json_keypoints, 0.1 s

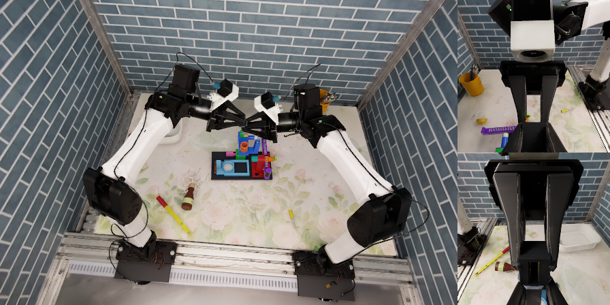R 331 -2 334, 0 97 -26, 100 0 0, 20. L 330 21 366, -1 -96 -28, -100 1 1, 22. Camera -107 35 911, 51 2 -86, 7 -100 2
{"right": {"points": [330.9, -117.9, 365.4, 311.1, -2.0, 334.2, 351.2, -2.1, 334.1]}, "left": {"points": [331.4, 136.7, 399.5, 309.6, 21.5, 366.5, 351.4, 21.3, 366.1]}}

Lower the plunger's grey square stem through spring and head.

{"right": {"points": [331.4, -118.6, 363.4, 308.1, -2.7, 332.1, 354.6, -2.8, 331.7]}, "left": {"points": [331.7, 135.9, 401.0, 315.6, 20.5, 368.0, 346.9, 20.4, 368.0]}}
